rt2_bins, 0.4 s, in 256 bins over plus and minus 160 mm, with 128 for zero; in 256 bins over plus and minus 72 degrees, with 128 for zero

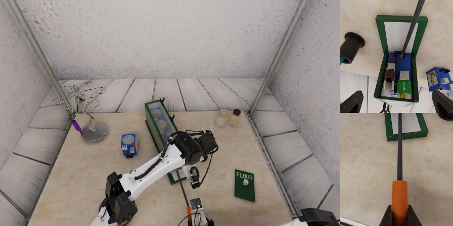R 113 -105 75, 69 18 -70, 21 -98 -5, 20. L 318 -72 172, 46 6 -89, -34 94 -11, 94. Camera -75 5 863, 69 -4 -72, -4 -100 2

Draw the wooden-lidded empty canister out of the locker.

0 119 126 136 127 132 126 255 128 128 128 128 128 128 1
